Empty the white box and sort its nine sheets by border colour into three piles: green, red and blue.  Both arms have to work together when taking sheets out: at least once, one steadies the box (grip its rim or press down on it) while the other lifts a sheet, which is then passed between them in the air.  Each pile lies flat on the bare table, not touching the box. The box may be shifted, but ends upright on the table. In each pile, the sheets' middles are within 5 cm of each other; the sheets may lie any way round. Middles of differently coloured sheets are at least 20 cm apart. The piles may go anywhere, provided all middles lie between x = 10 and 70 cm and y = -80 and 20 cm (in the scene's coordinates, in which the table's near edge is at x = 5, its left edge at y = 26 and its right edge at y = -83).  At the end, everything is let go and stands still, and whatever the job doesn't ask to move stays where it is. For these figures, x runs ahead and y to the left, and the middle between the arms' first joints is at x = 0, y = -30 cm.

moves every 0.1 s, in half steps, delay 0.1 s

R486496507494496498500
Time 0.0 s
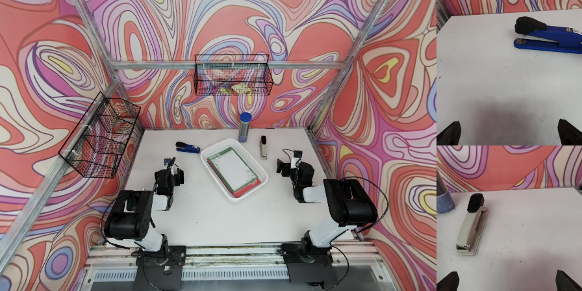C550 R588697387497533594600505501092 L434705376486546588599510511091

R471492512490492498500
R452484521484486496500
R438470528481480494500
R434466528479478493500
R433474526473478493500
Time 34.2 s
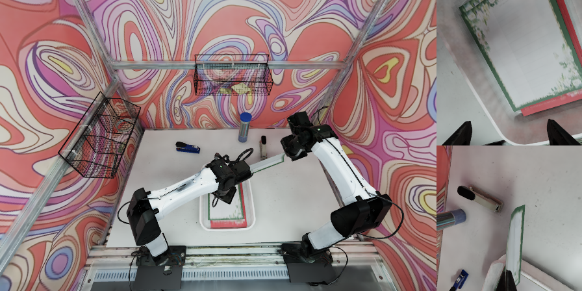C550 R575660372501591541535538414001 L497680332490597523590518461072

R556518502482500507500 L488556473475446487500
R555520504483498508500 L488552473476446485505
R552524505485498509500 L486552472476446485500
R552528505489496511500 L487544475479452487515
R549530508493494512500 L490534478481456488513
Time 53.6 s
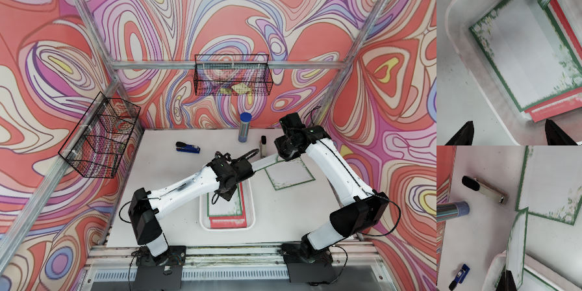C550 R569660372500590543537540416001 L498677335488594531585526455068

R560508493484500506500 L486560466471448486500
R560510497485500505500 L489558465472450484506
R558510501485500505500 L489558465470450483500
R559514505487500505500 L489554465470450483506
R559518505486500507500 L491550466473448482500
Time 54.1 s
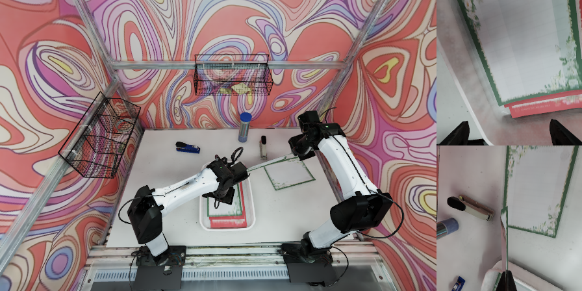C550 R584662373501594535531533411001 L496688330491599514597512478077

R557522504490498509500 L492542466475454483514
R554524505492496509500 L492534468478458484512
R552526507496494509500 L494514478485470489507
R551532508496494509500 L494500484491480492500
R552538511498494510500 L494494489493488495500
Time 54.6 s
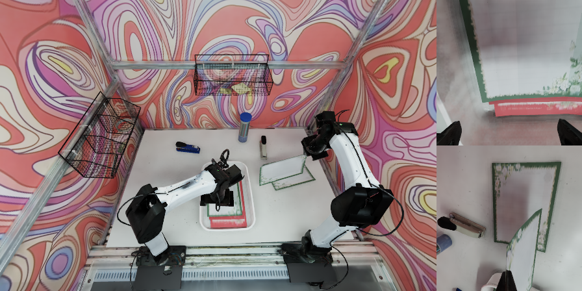C550 R599666373500595530527529408001 L496696327498600502600502499091

R553540514497494512500 L488494488494492500500
R555540514497494512500 L484496487493492501500
R554538516498494510500 L481496488493494501500
R552536515500494511500 L483498489493494501500
R551534517500494511500 L485498489495498502500
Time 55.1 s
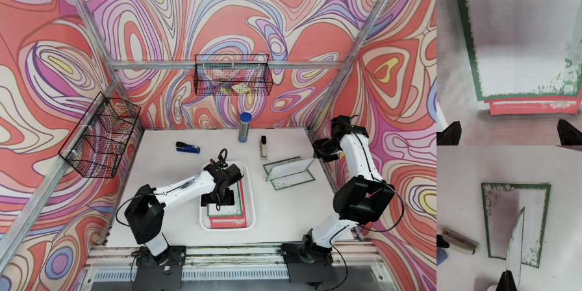C550 R613673374497596527525527407001 L496696326500600501600500503091

R541538522502494510500 L491500492
R530542528503494508500 L494502493
R508544543506494507500 L499500497
R493552547504496506500
R483556551501496507500
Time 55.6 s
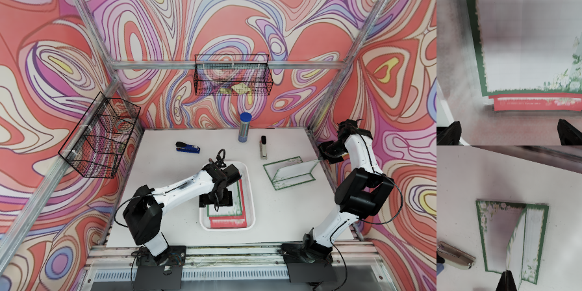C550 R622681378494596527525528407001 L495696325499600498600501504091

R479552550500498506500
R476542546501498507500
R481524535
R487514531505502504500
R488512529505504504500
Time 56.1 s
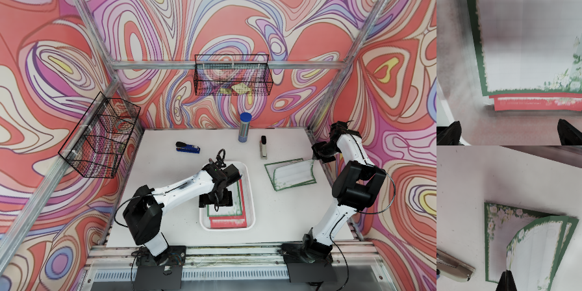C550 R621690384493596526527527408001 L495696325499600498600501504091

R483516530
R481516529
R485514526
R486512527
R486510527
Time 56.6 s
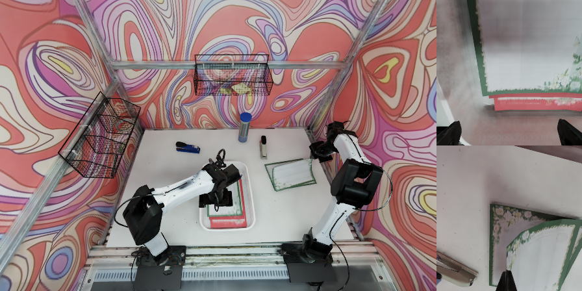C550 R620693387493596527526528408001 L495696325499600498600501504091

R487506525
R489502521
R491500516
R491498516
R490500513
